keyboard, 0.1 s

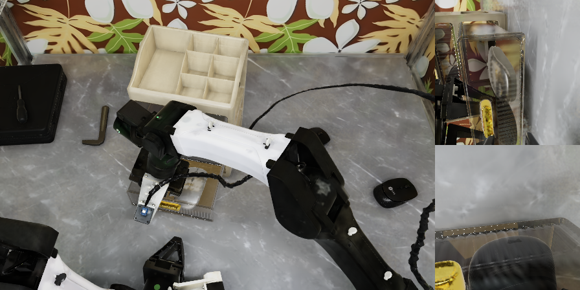R -131 726 399, -23 97 6, -95 -23 23, 62. L -80 723 264, 23 25 94, -7 97 -24, 21. Camera 779, 0 82 57, 100 0 0

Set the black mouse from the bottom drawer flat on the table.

R> f1 x1 L> x1
